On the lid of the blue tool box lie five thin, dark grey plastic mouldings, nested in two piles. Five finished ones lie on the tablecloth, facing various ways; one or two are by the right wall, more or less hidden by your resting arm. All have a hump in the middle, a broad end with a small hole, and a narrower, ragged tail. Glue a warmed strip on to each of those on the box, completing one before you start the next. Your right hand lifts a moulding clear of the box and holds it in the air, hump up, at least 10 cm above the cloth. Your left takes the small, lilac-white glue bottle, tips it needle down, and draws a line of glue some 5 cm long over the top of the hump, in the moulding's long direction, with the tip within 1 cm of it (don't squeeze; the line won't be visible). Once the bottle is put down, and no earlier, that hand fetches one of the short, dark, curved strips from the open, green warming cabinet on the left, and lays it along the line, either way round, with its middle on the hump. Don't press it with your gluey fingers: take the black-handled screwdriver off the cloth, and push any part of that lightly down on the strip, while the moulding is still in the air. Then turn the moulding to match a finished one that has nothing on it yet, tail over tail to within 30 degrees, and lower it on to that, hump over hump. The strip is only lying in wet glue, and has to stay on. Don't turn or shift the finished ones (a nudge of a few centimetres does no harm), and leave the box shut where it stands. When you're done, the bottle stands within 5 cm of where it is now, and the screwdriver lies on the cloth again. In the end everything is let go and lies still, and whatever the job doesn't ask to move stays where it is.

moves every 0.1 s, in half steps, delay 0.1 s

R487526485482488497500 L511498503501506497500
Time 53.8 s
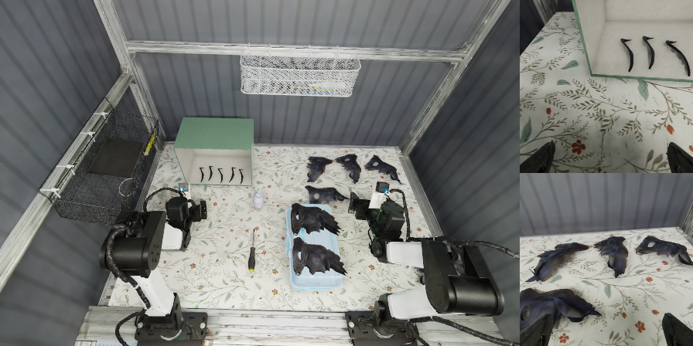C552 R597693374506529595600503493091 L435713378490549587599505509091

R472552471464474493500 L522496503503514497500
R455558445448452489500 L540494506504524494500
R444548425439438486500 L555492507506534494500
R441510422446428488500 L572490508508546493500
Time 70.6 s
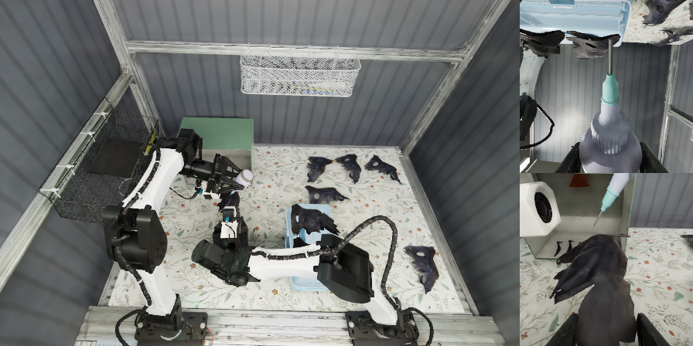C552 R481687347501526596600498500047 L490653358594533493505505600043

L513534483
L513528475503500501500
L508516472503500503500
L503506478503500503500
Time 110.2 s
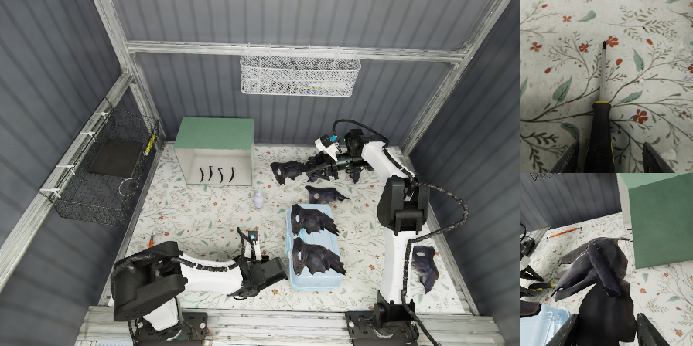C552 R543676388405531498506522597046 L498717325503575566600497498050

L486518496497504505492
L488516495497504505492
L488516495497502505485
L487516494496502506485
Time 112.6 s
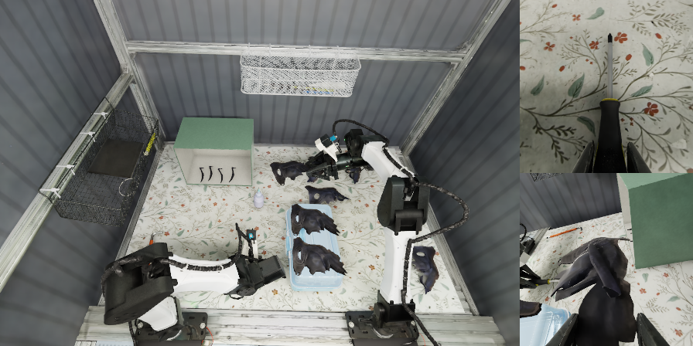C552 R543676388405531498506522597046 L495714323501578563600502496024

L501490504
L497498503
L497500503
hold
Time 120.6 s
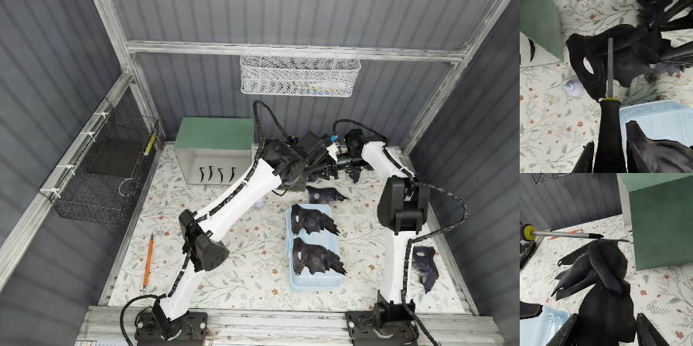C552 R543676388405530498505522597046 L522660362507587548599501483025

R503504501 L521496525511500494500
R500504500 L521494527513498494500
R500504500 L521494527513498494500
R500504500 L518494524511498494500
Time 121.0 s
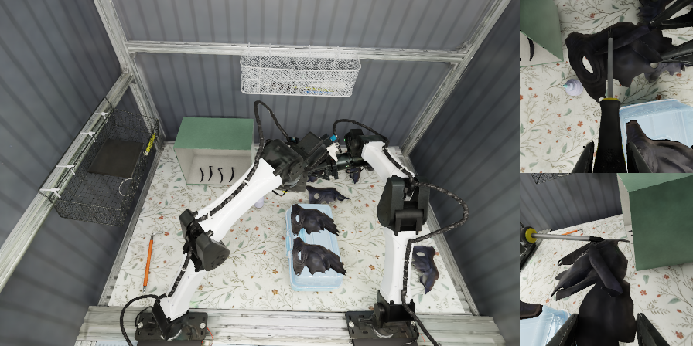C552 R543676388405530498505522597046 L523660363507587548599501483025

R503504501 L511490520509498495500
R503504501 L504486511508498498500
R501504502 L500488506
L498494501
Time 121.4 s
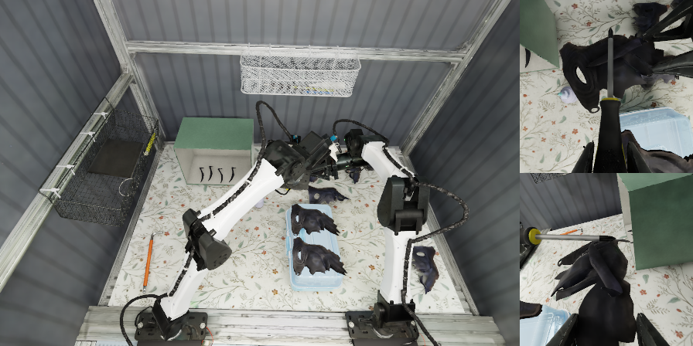C552 R543676388405530498505522597046 L525660365509585551599499484025

hold
L497504499
L497506499
L497506499
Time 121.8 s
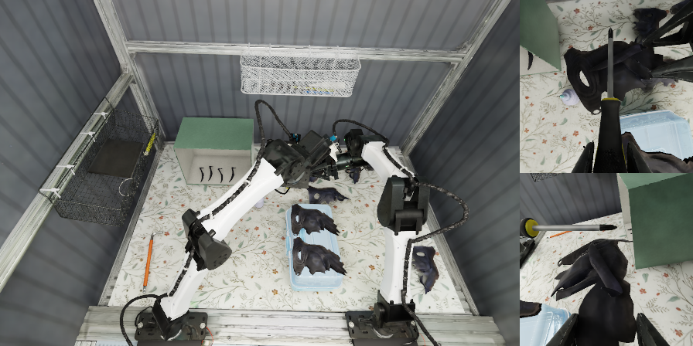C552 R543676388405531498506522597046 L525659366509585553599500484025

L499504498
L499504498
L499504498
hold
L497500497
L497500497
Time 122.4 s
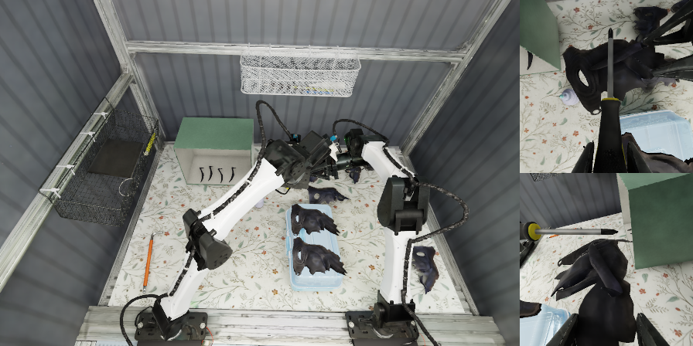C552 R543676389405531498506522597046 L525660366508585552599500484025

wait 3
L491492486497500503500
L484486476496498506500
R508502506503502501490 L485472473501496504500
R515502514507504502490 L490466476506494500500
R535504524512512505490 L498478480514490498500
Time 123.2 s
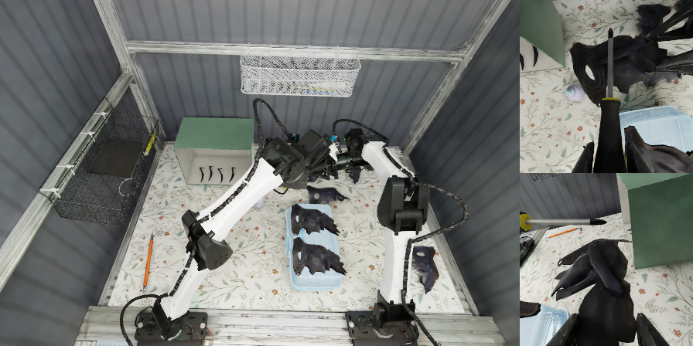C552 R544676389405531499506521598046 L523657363506585552599502485025

R552506531512516505490 L501480485518488492500
R579508536513524506490 L494484481520488491500
R593494539517528507490 L493474483523488486500
R607490539518534509490 L488478481524488484500
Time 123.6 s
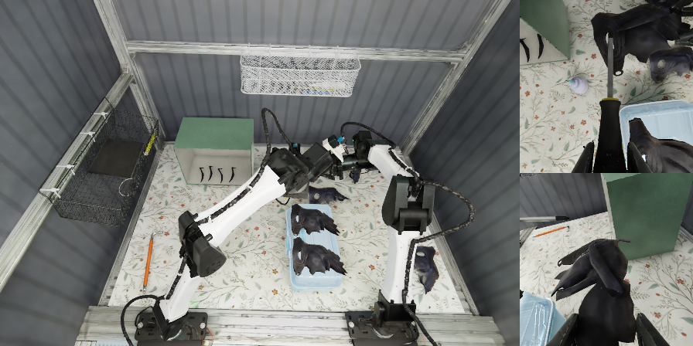C552 R552681394405531509515519597046 L522662359501585553599507488025

R615476538520536508490 L487486479522488482500
R619466537521538508490 L486498477522490482500
R619464535521536508490 L488504476521490481500
R618470533519538507490 L487516473524488477500
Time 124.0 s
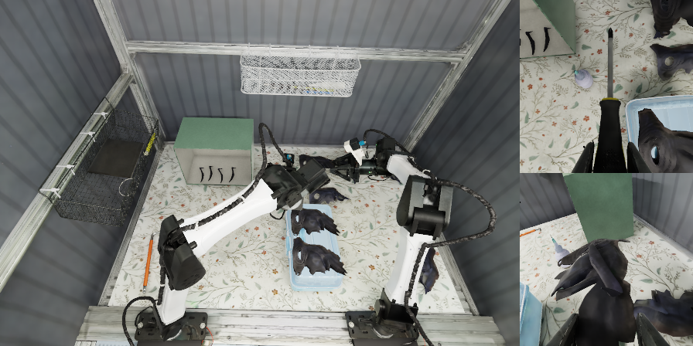C552 R572686400409529530535518592046 L518666353499582557599507491025

R619474531516538505490 L486522471527488474500
R621476530516540503490 L478540457529488472500
R624474532516542499490 L471554448530486469500
R628476532515548495490 L462570441527488472500
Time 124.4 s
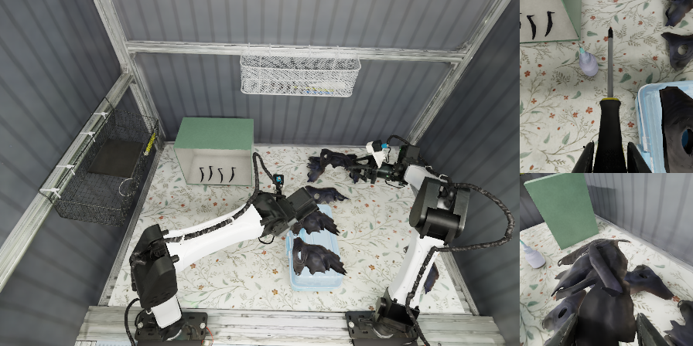C552 R593689405417526549554518582046 L511678344500578562600504494025

R631480534515552493490 L461578439525488473500
R634482532513558489490 L468576445521492474500
R639482533515562487490 L473574450518494477500
R640488530514564485490 L485560467514496479500
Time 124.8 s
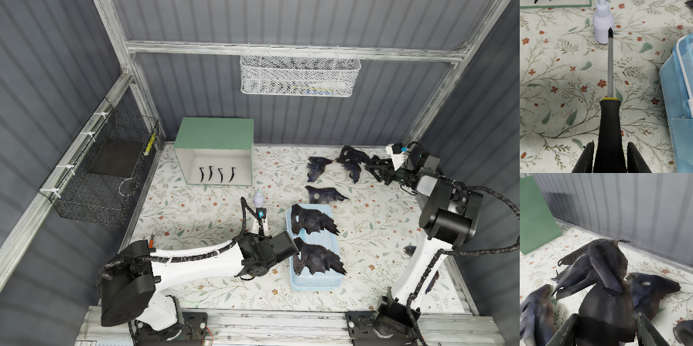C552 R613693409433527569574517565046 L501697330502575567600501496025

R641494528514566485490 L493554477511496482500
R629502521512564486490 L497548490506496487500
R618514514510560486490 L497548497502498493500
R595526509508548487490 L494540500500498500500
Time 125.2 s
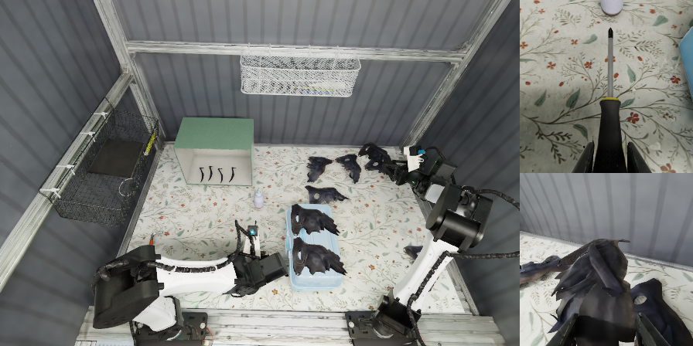C552 R632695412458528586591512540046 L497708325504573568600498496025

R582534505507540489490 L487538500497498505500
R559538502507530489490 L491524499
R542540499506520492490 L496514499
R527540498506514494490 L498508501
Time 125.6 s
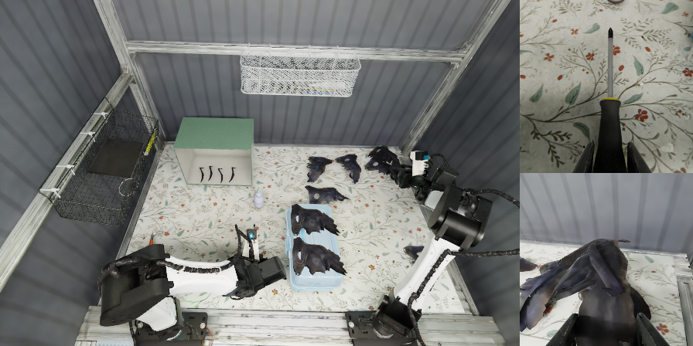C552 R642702412474530592596510524046 L496712324503574567600500496025

R518542496504508494490 L498508501
R513536496503508497490 L497508499
R513526496503506497490 L496508499
R511510496504506494490 L496506499
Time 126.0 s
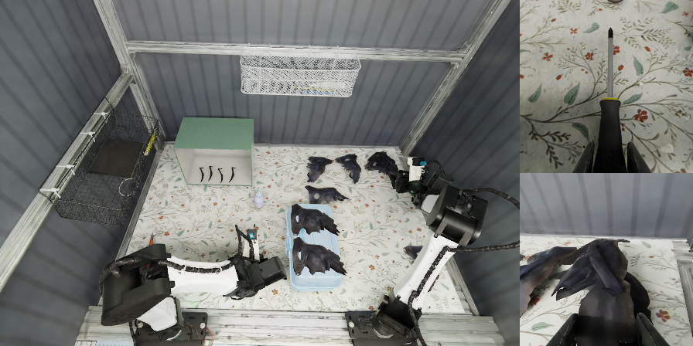C552 R643710412475532592597512522046 L496713324503574567600500496025

R511498496506506494490 L497504499
R512492498506506494490
R511492496506506494490
R511494496506504494490
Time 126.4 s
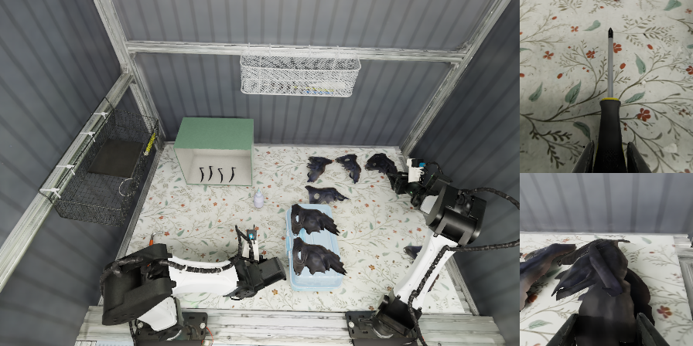C552 R643711412476532592597512521046 L496713324503574567600500496025

R511494496506504494490
R510492499506504494490
R508492499504504494490
R504492501
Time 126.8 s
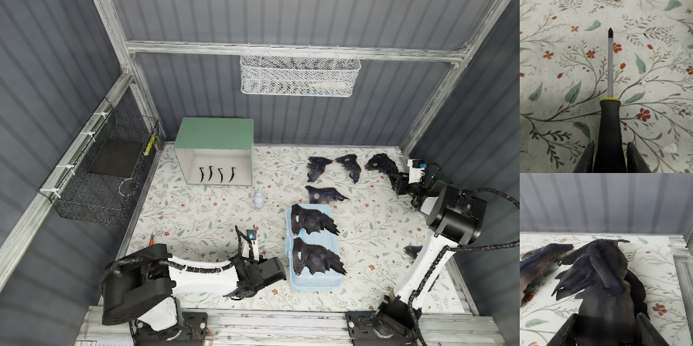C552 R644711411478531592597511520046 L496713324503574567600500496025

R501494502
R501494502
R498494501
R498496501
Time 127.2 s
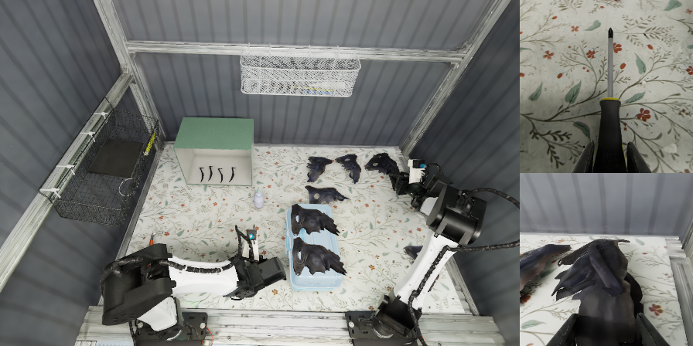C552 R645711412479531593598509519046 L496714324503574567600500496025

R498496501
R498496501
R498496501
R498496501
R498496501
R498496501
R498496501
R498496501
R498496501
R500496500
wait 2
R499502503504498499490 L504504501
R499506504506498498490 L509510503501500496500
R499516503 L509518501499500496500
R497526503 L507520502
R496536501 L503520501497500497500
R495546497497498503490 L501518502496500499500
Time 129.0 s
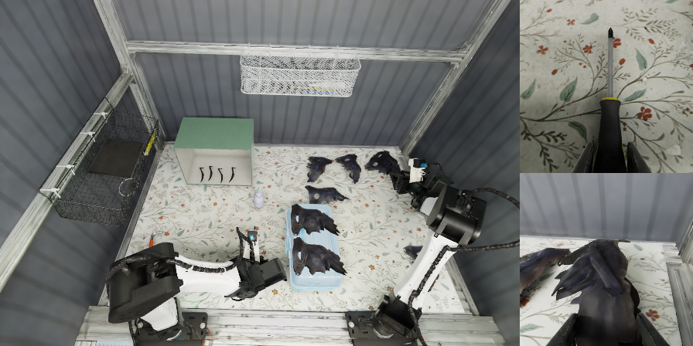C552 R645709412480528594598506519046 L496717324503575566600500496025

R494554496495498504490 L500514500
R494554496493498504490 L498512501498500501500
R494548496495498504490 L498508501
R497542497495498504490 L500504500
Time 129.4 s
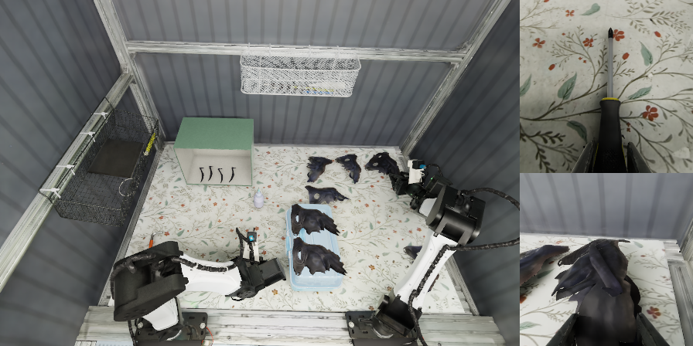C552 R645712412480529594598507519046 L496719324502576565600500496025

R497538497
R497536497
R495536497497498503524 L500500500500500500526
R495536497497498503524 L500500500500500500526
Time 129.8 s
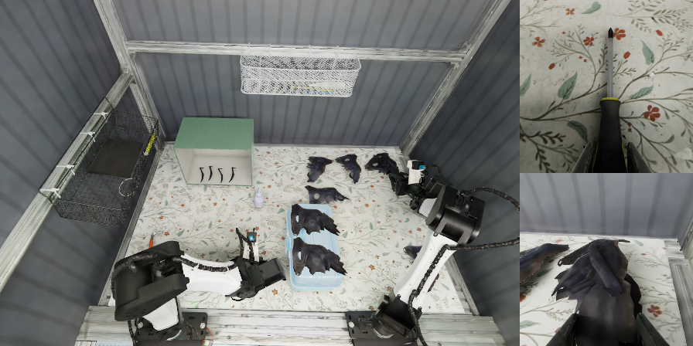C552 R645712412480529594598507519049 L496719324502576565600500497029

R495532497497498503516 L500500500500500500516
R497516499
hold
R499494503
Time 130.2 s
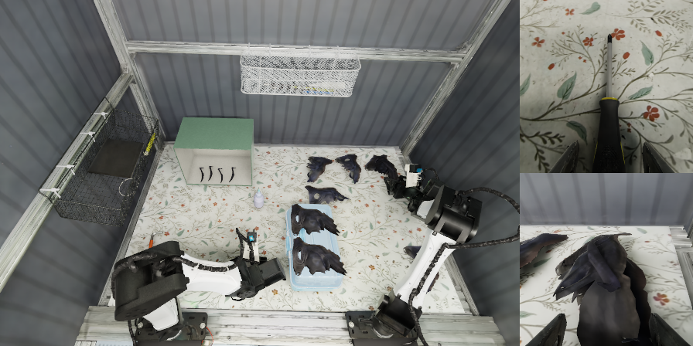C552 R645717411479531593598510519068 L496719324502576565600500497050

R501494502
R501496502
hold
hold
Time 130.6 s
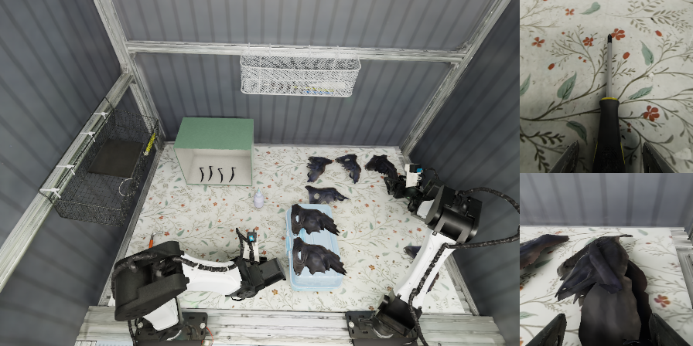C552 R644717411478530593598509520068 L496719324502576565600500497050

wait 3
R499492498 L487494494498500507500
R500488494499500503500 L475488487495500512500
R500476487497500503500 L486466488496502506500
R498462482495498504500 L504442492500502494500
R496452474492498502500 L520440498495510485500
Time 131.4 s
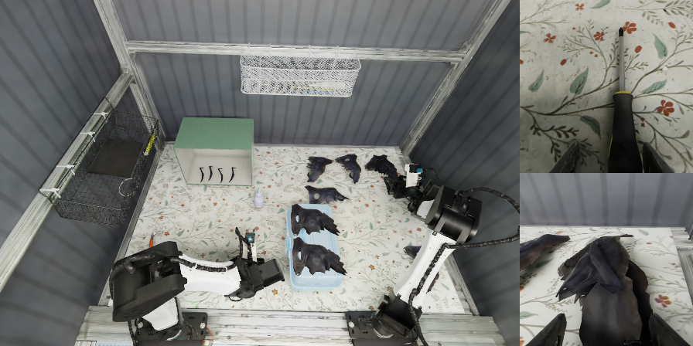C552 R644717411478530593597510520068 L493718323499577563600505497050

R493438466492496502500 L528450502488518483500
R482440457491492497500 L528464510486522482500
R469452449486488496500 L530470520487526479500
R453466439482482495500 L533470529490528476500
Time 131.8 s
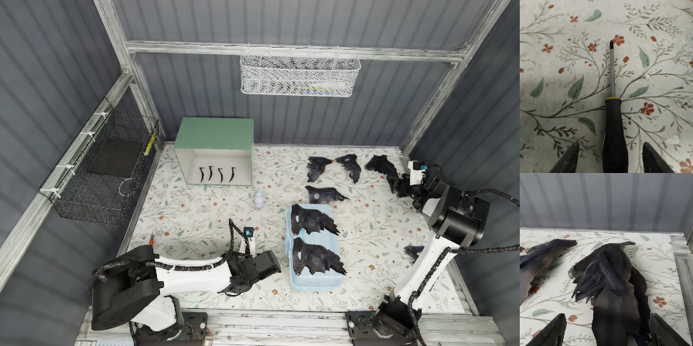C552 R643710408476533591597509522068 L494713324507580560600496493050

R445472434480478498500 L534472533493532473500
R427472418477472501500 L533474536495534472500
R412470402474466504500 L534472540499538471500
R394462385475460508500 L538466547505542469500
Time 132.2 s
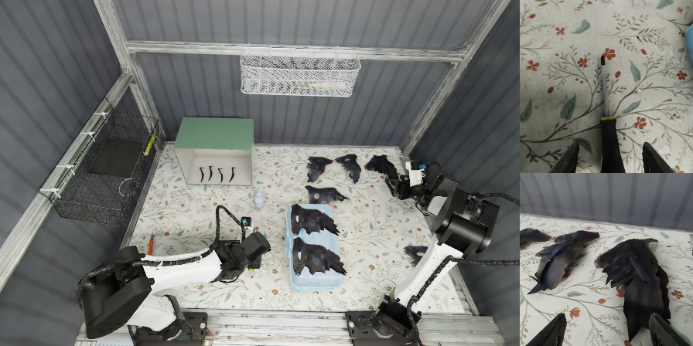C552 R636705400468540586594508532068 L495712330520582553598486486050

R379454373476456512500 L542460552512546465500
R370450365478454516494 L544454557519550462515
R367448362478454518494 L544448564525554460515
R365448363481456521500 L541448569532558462508
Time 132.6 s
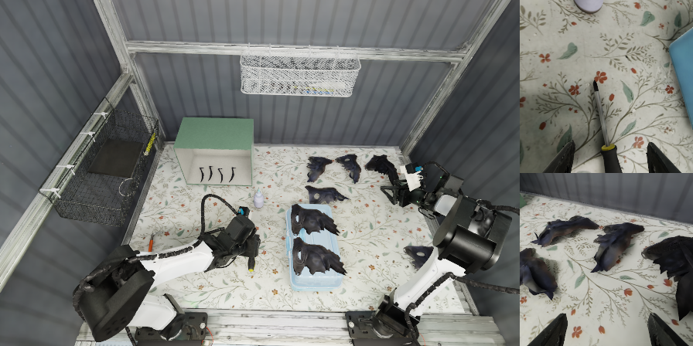C552 R622696385452546575587511549065 L495711339537579549592473473061

R365450361481458525500 L538452572537558465500
R363450361481458527500 L532458567543558469500
R362448364482460529500 L531456564547558470500
R364448365485462530500 L528454562552556471500
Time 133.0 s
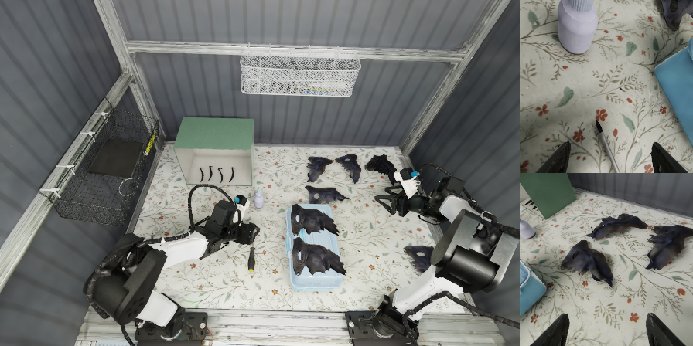C552 R607687369437547562575516564063 L494710350555569547582465455065

R366446365485462530500 L526452561556554471500
R375450374488464529500 L524450562560554472500
R382452381488466527500 L523444564565552473500
R392462392489470525500 L521442567567550474500
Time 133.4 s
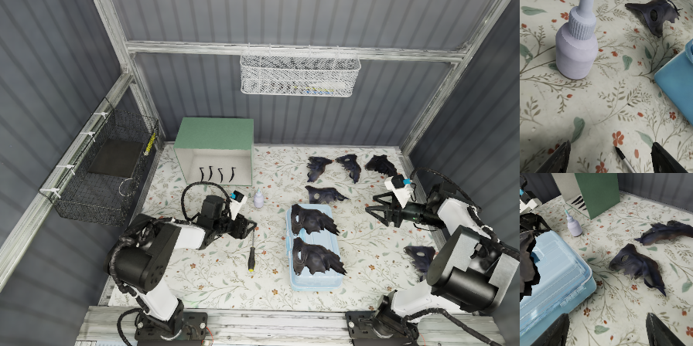C552 R591680354424543549561520577063 L493713358570557544569464437065

R401466402490470520500 L520440567570550475500
R417474420493474517500 L518444562570546477500
R428480433494476514500 L515450554569544480500
R437494455498482513500 L517454545568542482500
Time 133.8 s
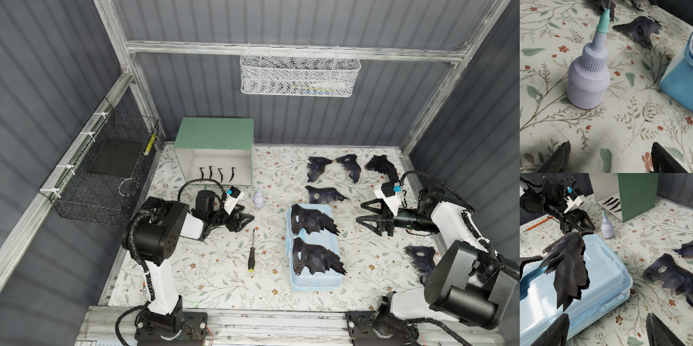C552 R578676344417540537548519586063 L492714367581542541555473421065

R443502472499488511500 L515456541567540485500
R446510482497494511500 L513462540563536486500
R450514489495498510500 L510470537555532489500
R458512480487498513500 L507478529544524492500
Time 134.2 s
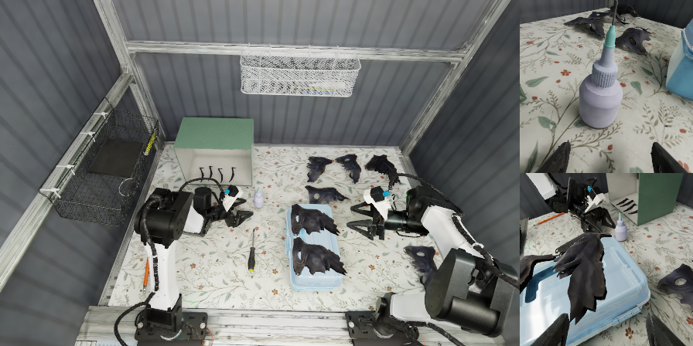C552 R571678342414539532541515590063 L492715374588529537543487411065

R465510471482498514500 L505480522534518493500
R476504472481500512500 L506476513526514496500
R480500471481500512500 L507472508523512495500
R485496473485500511500 L508470506522510495500
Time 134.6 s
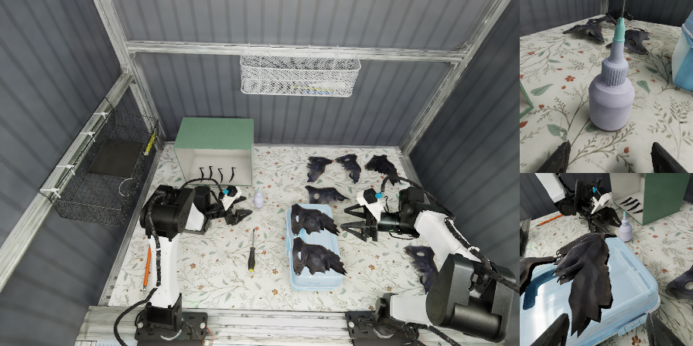C552 R567680342413539531540517590063 L491717377590525536539493408065

R485496473487500511500 L508472506520510496500
R487498473487500511500 L508474506518510496500
R487498473487500511500 L508474506516510497500
R488498476488500508500 L508478504514508498500
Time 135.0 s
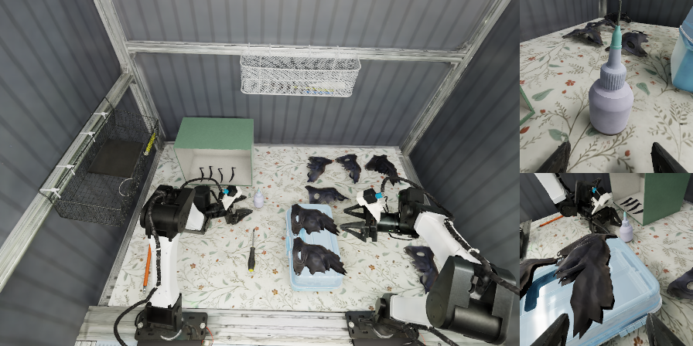C552 R567680341413538531540519590063 L492716377591523535537496407065

R491498484490500507500 L504486501510506497500
R494498489493500504500 L502492499506504498500
R498500494
hold
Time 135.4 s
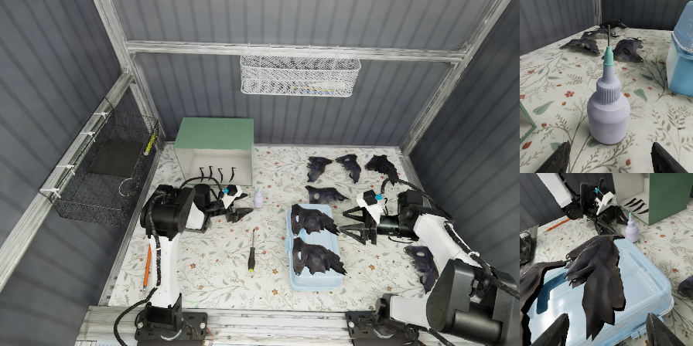C552 R565679339412536529539524589063 L493713377592520533534501406065

hold
hold
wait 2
R495504518509502495500 L506504506498496501500
R491506537517506493500 L514504510
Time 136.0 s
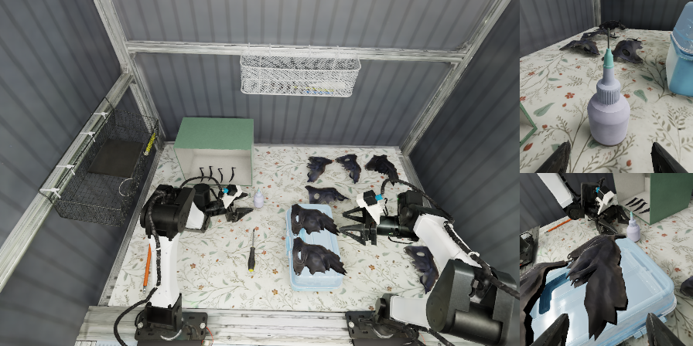C552 R565679338411536529539525589063 L493713378592520533533501406065

R480512536517504493500 L528508516
R478514535515506493500 L538508521498492501500
R478518528508504493500 L548510518498494501500
R480518523504506492500 L550510513496496501500
